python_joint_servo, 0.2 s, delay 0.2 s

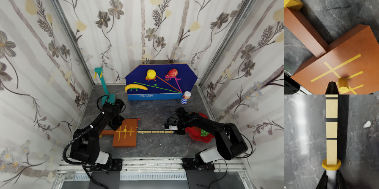R joints 20 87 44 -43 -12 -69, 217 -185 31, -1 23 -97, 100 -1 -1, 13. L joints -14 84 61 -69 2 -68, 225 247 107, -4 1 -100, 79 -61 -4, 0. Camera -119 86 912, 63 -2 -78, -1 -100 1
right.servo_j([0.352, 1.512, 0.771, -0.745, -0.216, -1.204])
right.gripper.move(0.013)
left.servo_j([-0.246, 1.467, 1.065, -1.209, 0.027, -1.178])
left.gripper.move(0.000)

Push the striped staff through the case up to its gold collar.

right.gripper.move(0.000)
left.servo_j([-0.145, 1.513, 1.018, -1.184, 0.079, -1.198])
